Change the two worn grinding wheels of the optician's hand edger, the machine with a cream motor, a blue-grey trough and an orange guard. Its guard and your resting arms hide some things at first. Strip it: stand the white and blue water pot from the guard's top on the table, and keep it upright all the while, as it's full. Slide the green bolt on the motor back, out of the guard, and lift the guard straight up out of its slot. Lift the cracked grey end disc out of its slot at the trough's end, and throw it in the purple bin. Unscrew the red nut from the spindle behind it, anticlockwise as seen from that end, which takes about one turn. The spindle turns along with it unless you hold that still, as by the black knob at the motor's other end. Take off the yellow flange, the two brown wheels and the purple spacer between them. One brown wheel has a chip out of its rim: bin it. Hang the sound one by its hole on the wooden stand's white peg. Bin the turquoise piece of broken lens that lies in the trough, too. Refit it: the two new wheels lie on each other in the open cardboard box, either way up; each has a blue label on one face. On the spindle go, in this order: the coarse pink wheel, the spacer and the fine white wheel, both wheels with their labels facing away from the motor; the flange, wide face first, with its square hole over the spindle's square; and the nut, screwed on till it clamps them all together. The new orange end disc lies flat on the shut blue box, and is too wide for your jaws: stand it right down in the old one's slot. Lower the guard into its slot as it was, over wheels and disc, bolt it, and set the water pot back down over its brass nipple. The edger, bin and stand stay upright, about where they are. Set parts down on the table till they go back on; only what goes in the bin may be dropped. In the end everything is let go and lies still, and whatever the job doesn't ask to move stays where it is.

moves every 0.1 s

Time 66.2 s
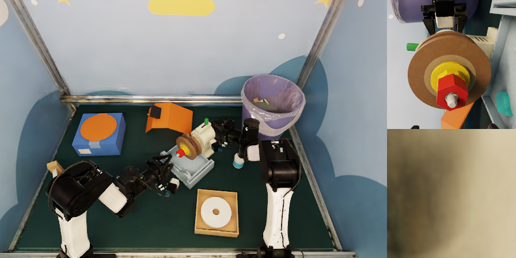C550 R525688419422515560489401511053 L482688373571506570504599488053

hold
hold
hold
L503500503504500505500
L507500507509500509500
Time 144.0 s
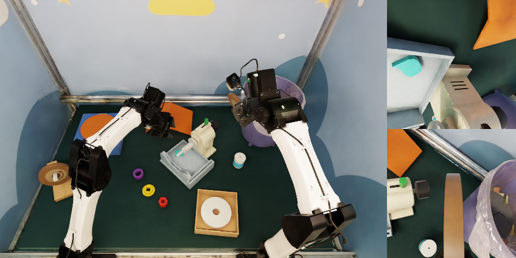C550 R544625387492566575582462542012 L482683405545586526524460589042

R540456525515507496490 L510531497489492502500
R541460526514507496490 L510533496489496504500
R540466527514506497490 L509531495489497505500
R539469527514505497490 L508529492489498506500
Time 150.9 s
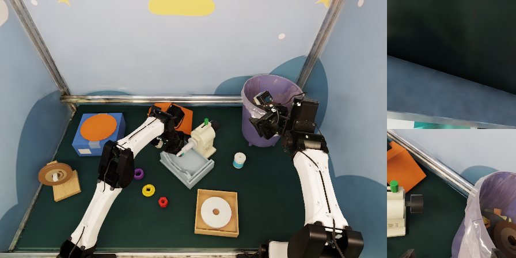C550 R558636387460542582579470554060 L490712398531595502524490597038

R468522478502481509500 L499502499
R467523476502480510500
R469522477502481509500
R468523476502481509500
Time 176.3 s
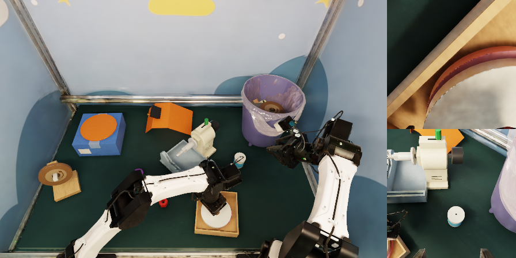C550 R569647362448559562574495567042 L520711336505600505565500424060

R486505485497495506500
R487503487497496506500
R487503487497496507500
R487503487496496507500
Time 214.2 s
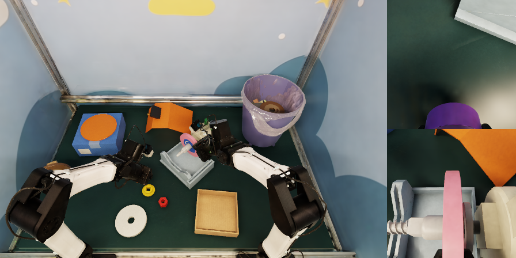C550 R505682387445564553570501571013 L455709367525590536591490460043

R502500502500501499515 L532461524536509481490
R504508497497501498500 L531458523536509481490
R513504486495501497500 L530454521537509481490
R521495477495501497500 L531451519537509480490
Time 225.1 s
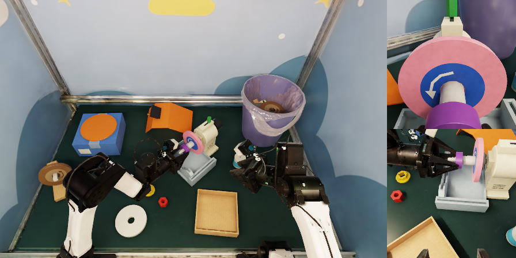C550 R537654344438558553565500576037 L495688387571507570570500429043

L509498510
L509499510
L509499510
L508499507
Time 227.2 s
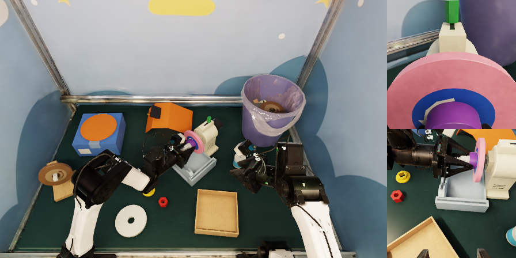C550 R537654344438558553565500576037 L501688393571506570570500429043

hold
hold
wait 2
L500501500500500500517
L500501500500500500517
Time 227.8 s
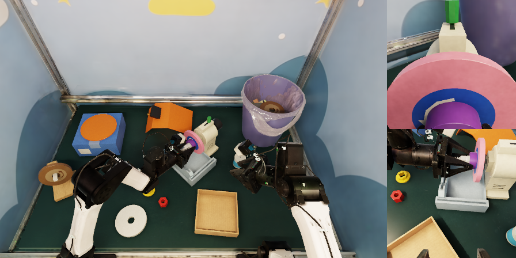C550 R537654344438558553565500576037 L501688393571506570570500429051

L500501500500500500516
L500500500
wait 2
L492497492
L482495485
L475494477
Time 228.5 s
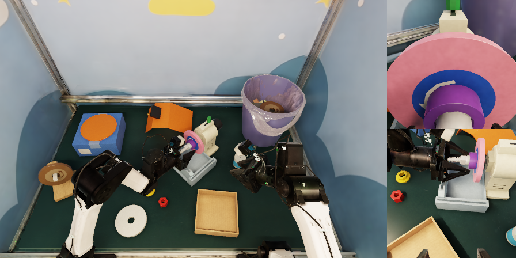C550 R537654344438558553565500576037 L499692391570511570571499429059

L472484474502501498500
L471468475504501497500
L472462474504502498500
L471461471501503503500
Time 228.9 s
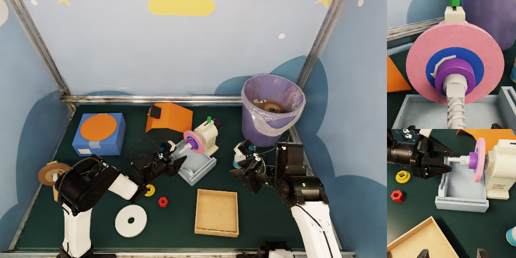C550 R537654344438558553565500576037 L490688383570512570571499429059

L470465469497503507500
L478479476495503508500
L476495473491503513500
L472512469486504518500
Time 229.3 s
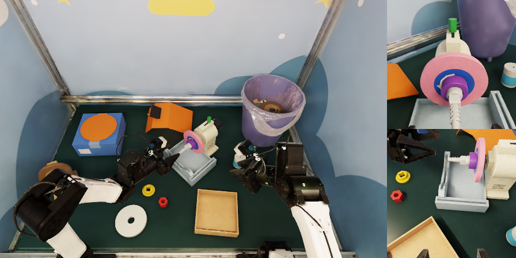C550 R537654344438558553565500576037 L483676377571516569570501428059

L474516471486503516500
L474519470486504517500
L475531468483504520500
L472540466481504522500
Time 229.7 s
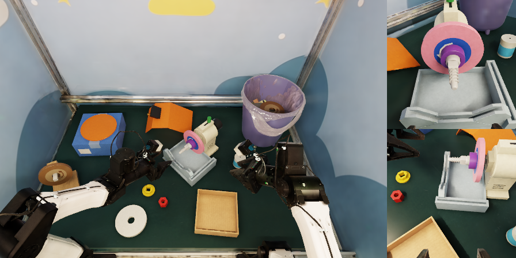C550 R537654344438558553565500576037 L477678371568532565569502427059

L472540465481504522500
L472540465481504522500
L472538465481504522500
L471530466483504521500
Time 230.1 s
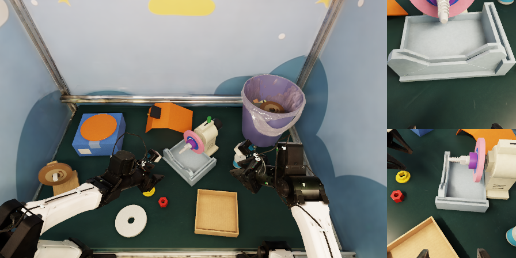C550 R537654344438558553565500576037 L469691360559561553566502425059

L470522467484503521500
L468517466484503521500
L467515465484503521500
L465513462484503521500
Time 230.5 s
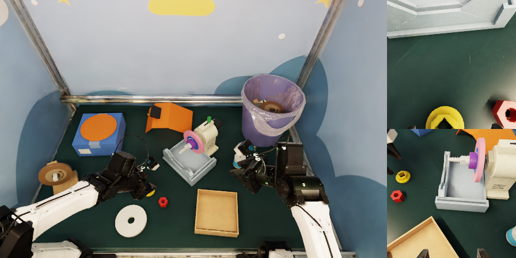C550 R537654344438558553565500576037 L462696352547579541563502423059

L463512461483502521500
L463509460483503522500
L464507460483503521500
L472504468487503516500
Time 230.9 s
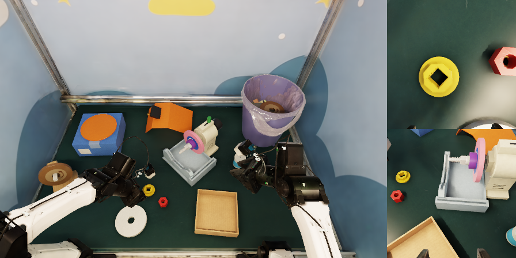C550 R537654344438558553565500576037 L453699343531591527562502422059

L474505469488503515500
L476504471489503514500
L477503473489503513500
L482501479492502510500
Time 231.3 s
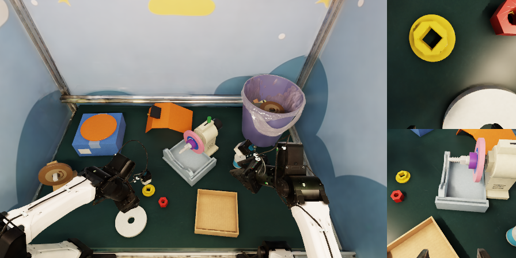C550 R537654344438558553565500576037 L447701337519597518561502421059

L484502481492503509500
L486503482492503508500
L487502483493503507500
L488502484493502507500
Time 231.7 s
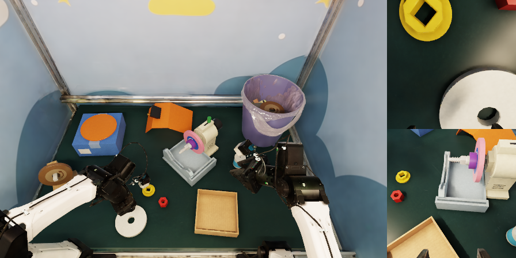C550 R537654344438558553565500576037 L443702334513598512561502421059

L489501485494502507500
L489501485494502507500
L490501485494503506500
L491500486494502505500
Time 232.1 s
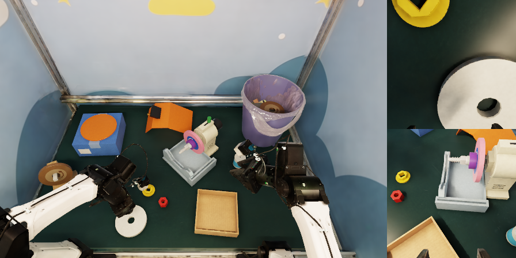C550 R537654344438558553565500576037 L442702332508599508560501420059

L493500489496502504500
L495499491497502503500
L496498492497502502500
L496498492497502502500
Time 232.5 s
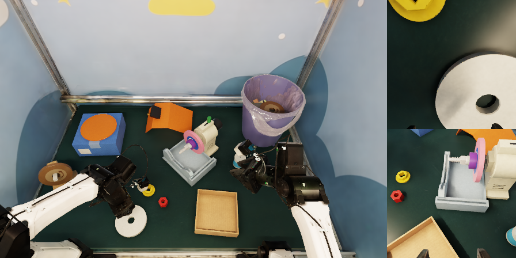C550 R537654344438558553565500576037 L441702331507599507560501420059

L496498492498502501500
L496499493
L497499495
L498499496
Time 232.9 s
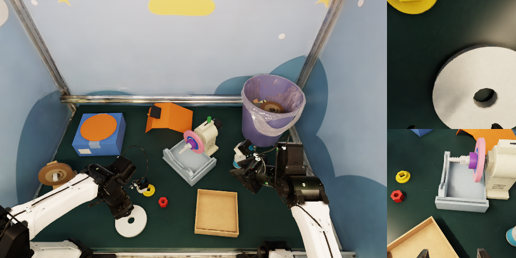C550 R537654344438558553565500576037 L440702330506600505559500419059

L499499498
hold
L499502499
L499502499
L499502499
L499502499
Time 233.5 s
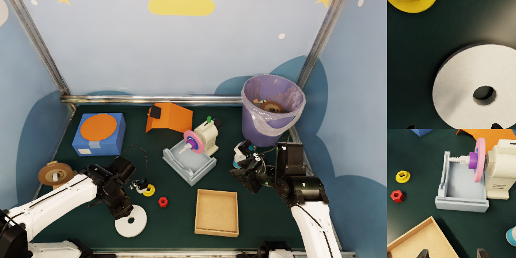C550 R537654344438558553565500576037 L440702330506600505559501419059

hold
hold
hold
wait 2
L501510501
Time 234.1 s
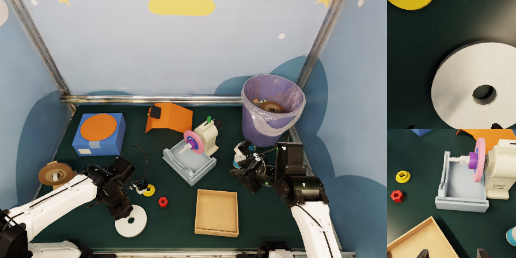C550 R537654344438558553565500576037 L440702329506600505559500419059

L502517501
L502520501
L503518503
L504516505
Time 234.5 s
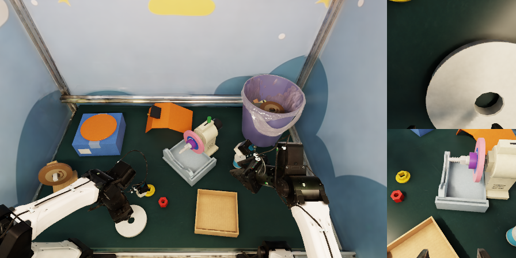C550 R537654344438558553565500576037 L439707328506600504559500419059

L504512504
L504510503
L503509503
L502510502
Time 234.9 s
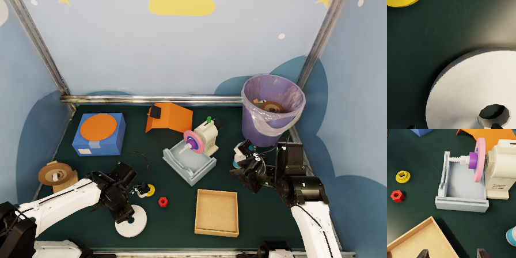C550 R537654344438558553565500576037 L440710329506600506558501419059

L502510501
L502511501
L502512501
L502511501
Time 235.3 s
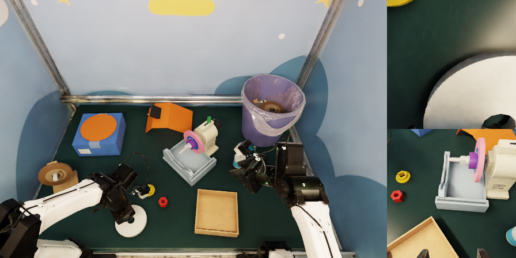C550 R537654344438558553565500576037 L440713329506600505558501419059

L502508501
L502505501
L502503500
L501503499
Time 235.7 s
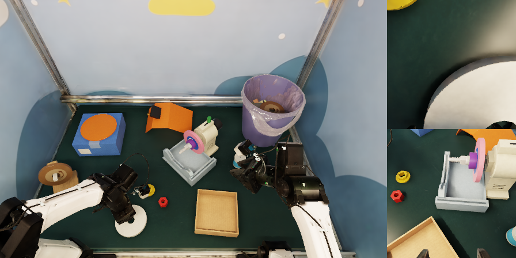C550 R537654344438558553565500576037 L440713330506600506558501419059

L501503499
L500503499
hold
hold
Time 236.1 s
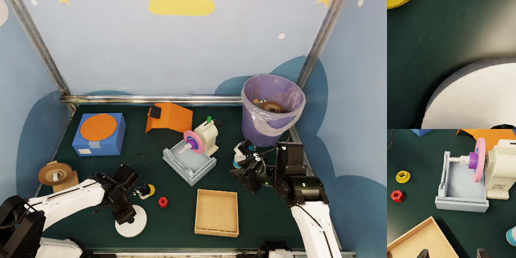C550 R537654344438558553565500576037 L440714329506600505558501419059

hold
hold
R497502495505496496500 L500500500499500501460
R494503490510491492500 L500500500499500501460
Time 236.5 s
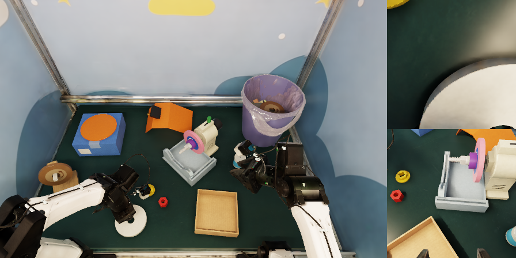C550 R537654344438558553565500576037 L441714329506600505559500419048

R491505486514487489500 L500500500500500500460
R491508485515486487500 L501500501500500500460
R491510487516486486500 L501488501500500500460
R491510489516486486500 L500475500
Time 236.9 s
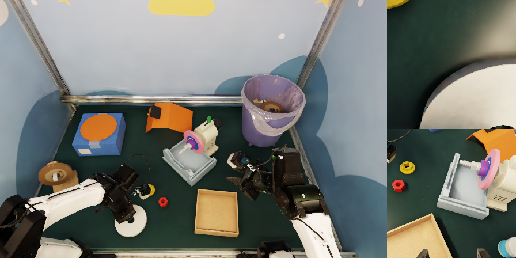C550 R533654339436557552551480584037 L440714329505600504559500419048

R492510491517486485500 L501464501
R492509492517486485500 L503456502
R493509492517486486500 L514458503499500496490
R493509492516487486500 L525464502495500493490
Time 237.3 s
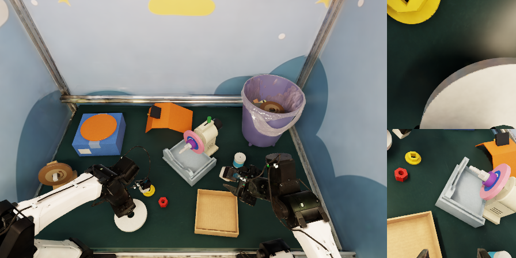C550 R530656335435556552533460585037 L443703332506600505558501419048

R496508494513491489500 L525474500494500493490
R496507495512492490500 L531480500491499491490
R497507495512492491500 L535482499490499489490
R496508494511492490500 L541480502490499487490
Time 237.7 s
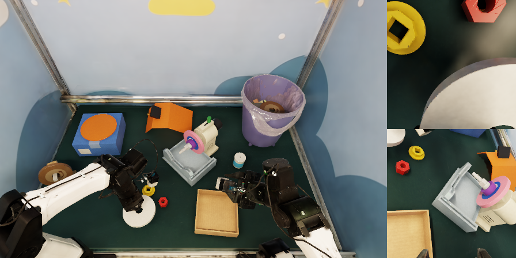C550 R528656332435555552521447582037 L452698333512599498558491419048

R496508493511491490500 L546478504491499486490
R496507492512491490500 L547477504490499485490
R497508493512492490500 L546477504490499486490
R497508492512491490500 L546477503489499485490
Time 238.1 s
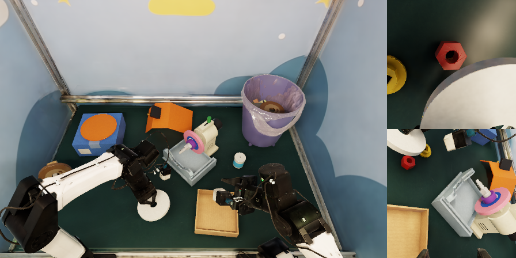C550 R526657329434555551507437577037 L466694336523597491556479420048

R497508493512492490500 L546476502489499485490
R497508494512492490500 L546476502489500485490
R496508494512492490500 L547475502489500485490
R496508495512492490500 L547474502489500485490
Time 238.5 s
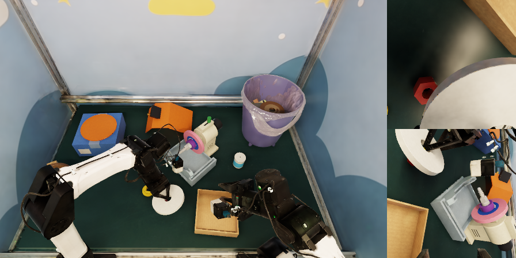C550 R524658326434556551495429571037 L477690339532593484554468422048

R496507496512492490500 L546474501489499485490
R496507497512493491500 L544474501489499485490
R496506499511494491500 L540475500489500486490
R496506500510495492500 L536476500490500487490
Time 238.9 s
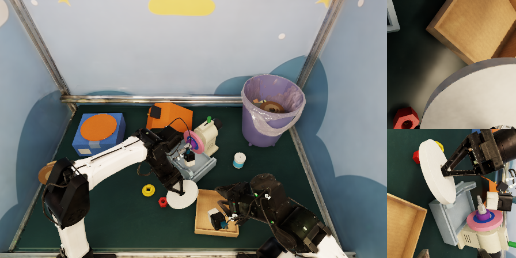C550 R522659323434556550480423561037 L491686342542588476550456426048

R497505501509496493500 L530478498491500488490
R498506502507497495500 L523480497492500490490
R495507502509495493500 L515483496494500492490
R493508502510493492500 L510485496496501493490
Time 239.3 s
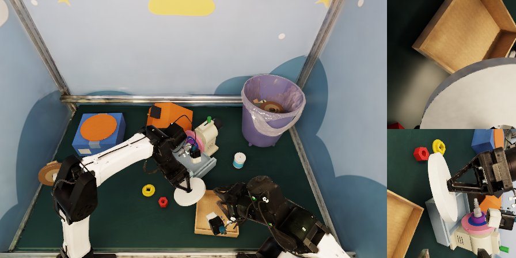C550 R521660323434556550473420553037 L497684342546584472549450429048

R491507501511492492500 L507486495497501494490
R491508503510494492500 L507487496497501494490
R491508504510494492500 L506487496498501494490
R491507505510494492500 L506487497498501494490
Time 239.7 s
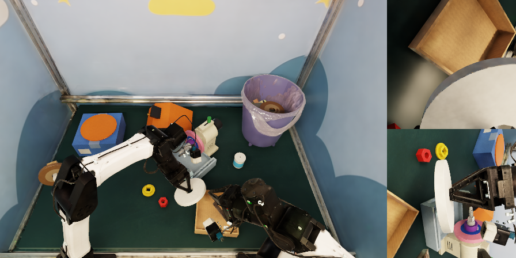C550 R517661322434556550462418543037 L497683342547583471548448429048

R492507505510494492500 L505488498498501495490
R494506504507496494500 L504490499499501496490
R497505503505498496500 L502494500
R499505503503500498500 L500498500
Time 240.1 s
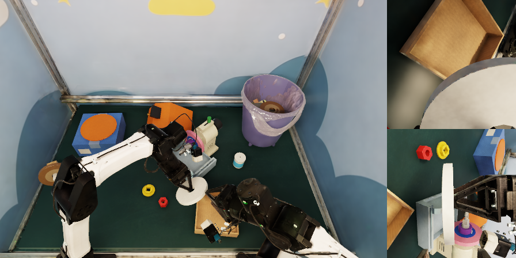C550 R516661323435557550457418536037 L499681341550581469545445430048

R499504503
R499505502
R499505502
R500505501
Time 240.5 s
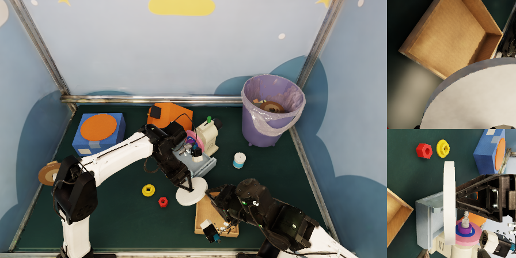C550 R516662323435557551456417536037 L499681341550581469545445430048

R500502501
hold
hold
hold
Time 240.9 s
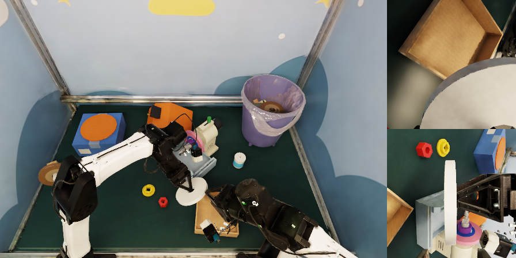C550 R516662324435556551456417535038 L499681341550581469545445430048

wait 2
R493507505
R488513509
R486515511
R486511511
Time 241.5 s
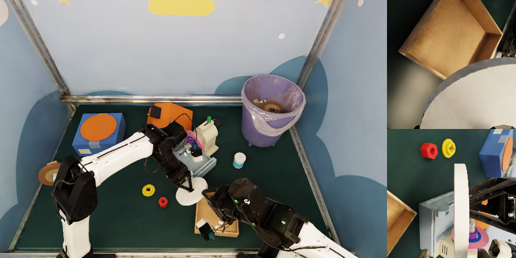C550 R513668326437559550454419537038 L499681341550581469545445430048

R487504511
R489501510502500503500
R491501508
R493501507
